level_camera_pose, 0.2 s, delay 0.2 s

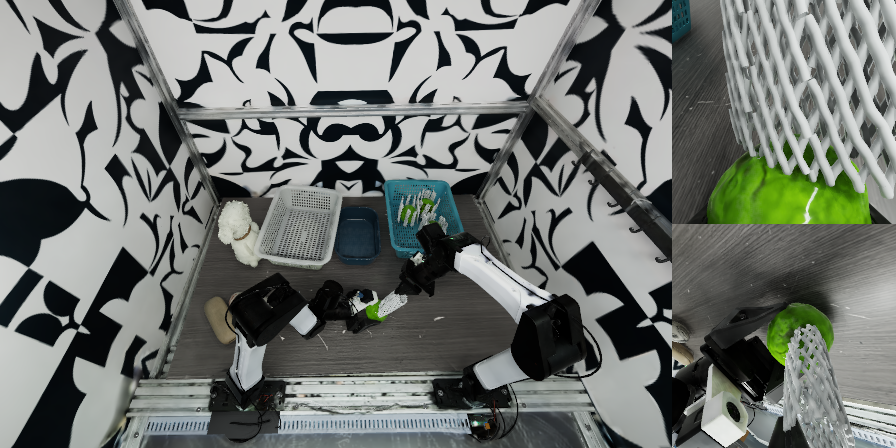R 179 762 367, -55 83 -9, 77 47 -44, 2. L 117 870 350, 92 36 13, 15 -1 -99, 67. Camera 907, 0 78 63, 100 0 0
R545691342445583491577547456002 L529718338592536513515499401067

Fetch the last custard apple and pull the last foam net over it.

R547685343432572490573566482000 L530717338593535513515499401056
